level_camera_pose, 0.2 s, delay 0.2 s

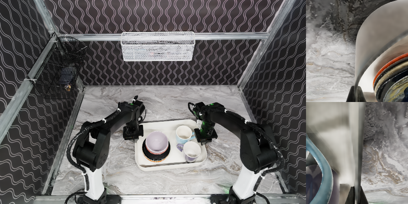R 260 829 382, 3 99 -17, 100 -1 10, 5. L -99 829 397, 4 99 -15, 100 -3 9, 3. Camera 894, 0 78 62, 100 0 0
R565707345503599483600499510005 L475707349504599485600497509003

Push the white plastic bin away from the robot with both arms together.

R555707337502598483600500510000 L465707340501599483600500509000
